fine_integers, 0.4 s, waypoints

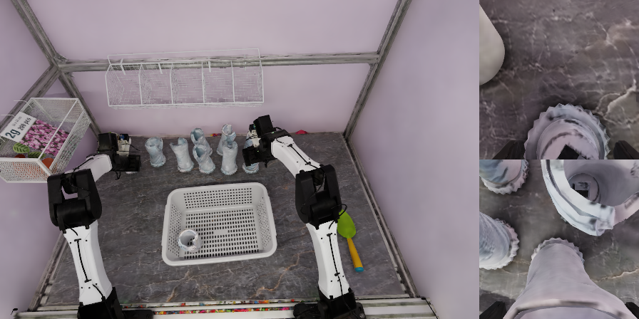R 545 -130 91, 44 20 -87, 31 -95 -6, 83. L 580 398 32, 60 2 -80, -2 -100 -4, 67. Camera -116 -50 876, 64 -1 -77, -3 -100 -1
54466,-12997,9080,-28867,-4303,-7291,8296,58003,39827,3224,-29549,553,-9757,6705

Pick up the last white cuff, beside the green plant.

54496,-12998,9088,-28867,-4319,-7311,8366,58052,39813,3258,-29543,562,-9797,480
